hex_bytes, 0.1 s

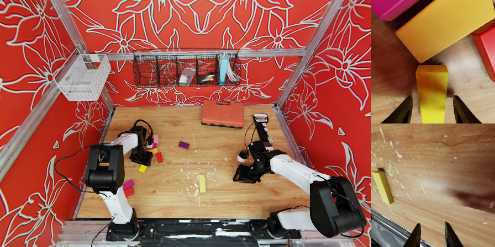R 232 815 310, -46 89 -2, 89 46 -1, 33. L -241 851 418, 0 100 -1, 96 -1 -29, 50. Camera 869, -2 78 63, 100 2 0

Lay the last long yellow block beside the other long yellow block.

800800800800800800A86800800805800800800D83
